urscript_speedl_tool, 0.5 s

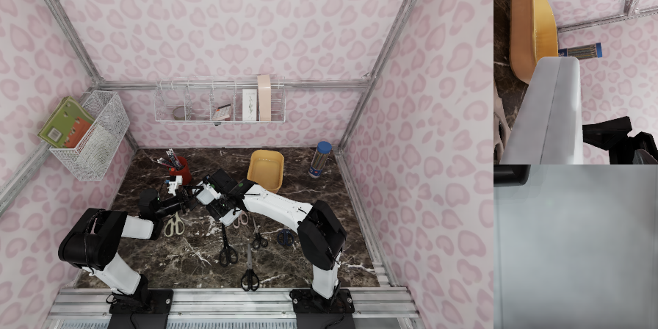R -107 743 420, -36 87 35, 68 -2 73, 85. L -188 724 457, 86 7 51, 15 -98 -11, 68. Camera 885, -1 77 64, 100 1 0

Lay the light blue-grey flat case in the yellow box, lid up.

speedl(in_tool([-0.001, 0.001, 0.001, -0.01, 0.01, -0.01]), a=5) # right
rq_move(56) # right
speedl(in_tool([-0.001, -0.001, -0.021, 0.00, 0.00, 0.00]), a=5) # left
rq_move(56) # left
